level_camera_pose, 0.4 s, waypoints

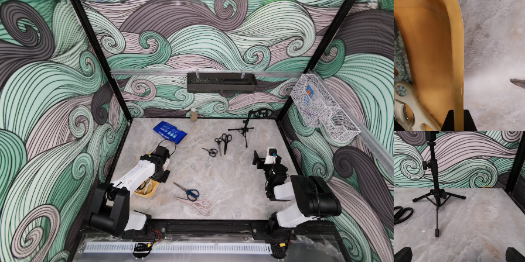R 386 768 485, 6 12 99, 100 -4 -6, 89. L -190 837 364, -6 99 16, 94 11 -31, 4. Camera 893, 1 77 64, 100 -1 0
R597692371506512599600496494089 L452709341494599516594511469004

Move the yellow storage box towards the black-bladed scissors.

L452698343495598520595511470000
